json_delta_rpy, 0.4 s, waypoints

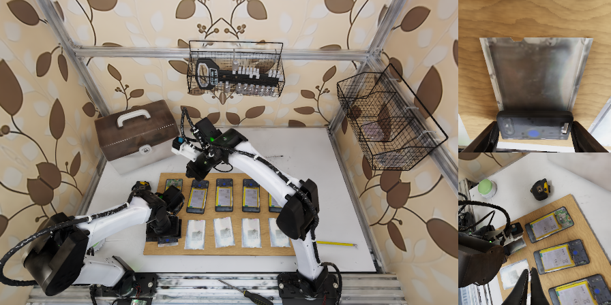R 300 98 228, 3 61 -80, 89 -38 -25, 3. L 152 186 35, -6 0 -100, 12 -99 -1, 72. Camera -123 -33 894, 61 0 -79, 0 -100 1

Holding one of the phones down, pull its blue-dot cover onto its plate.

{"right": {"position": {"x": 1.1, "y": -0.5, "z": -2.8}, "rotation": {"roll": -0.3, "pitch": 0.1, "yaw": -0.1}}, "left": {"position": {"x": 1.8, "y": -0.9, "z": 2.0}, "rotation": {"roll": -0.4, "pitch": -0.5, "yaw": -0.2}, "grip": 0.33}}
